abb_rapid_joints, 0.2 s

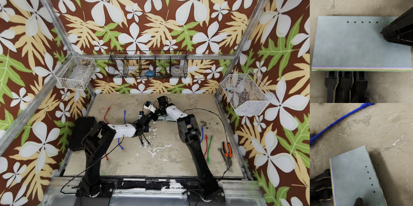R joints 23 148 119 -30 -45 -32, 485 45 38, 3 80 -60, 94 -23 -26, 0. L joints -37 117 67 -6 -24 -32, 413 76 20, 63 1 -78, 2 -100 0, 6. Camera -97 -48 886, 65 4 -76, 4 -100 -2
T_ROB_R: MoveAbsJ [23.2,147.8,118.8,-29.9,-45.1,-31.7], vmax, fine, tool0;
T_ROB_R: g_MoveTo 0.0;
T_ROB_L: MoveAbsJ [-36.7,117.2,66.9,-5.7,-23.8,-32.0], vmax, fine, tool0;
T_ROB_L: g_MoveTo 5.7;

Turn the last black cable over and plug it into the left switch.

T_ROB_R: MoveAbsJ [23.2,149.6,118.5,-31.2,-43.6,-31.9], vmax, fine, tool0;
T_ROB_L: MoveAbsJ [-36.3,117.0,67.2,-3.5,-25.0,-32.1], vmax, fine, tool0;
T_ROB_L: g_MoveTo 0.0;
